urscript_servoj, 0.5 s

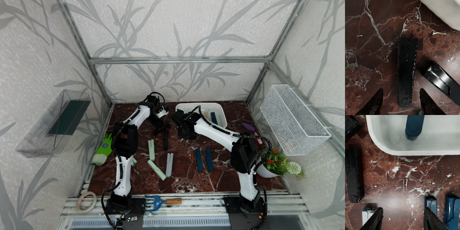R joints 45 118 104 -63 14 44, 343 -21 124, 31 -1 -95, -2 -100 1, 54. L joints -14 126 107 -54 9 33, 472 159 75, 22 -22 -95, -74 -67 -2, 51. Camera -121 61 882, 64 0 -77, -1 -100 -1
servoj([0.7802, 2.0512, 1.8106, -1.1047, 0.2378, 0.7758]) # right
rq_move(109) # right
servoj([-0.2431, 2.2061, 1.8700, -0.9477, 0.1648, 0.5728]) # left
rq_move(118) # left

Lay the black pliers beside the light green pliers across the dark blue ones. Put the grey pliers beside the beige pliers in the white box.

servoj([0.9584, 2.0367, 1.8327, -1.1835, 0.2954, 0.9963]) # right
servoj([-0.2303, 2.2104, 1.8231, -0.9094, 0.2054, 0.6047]) # left
rq_move(115) # left
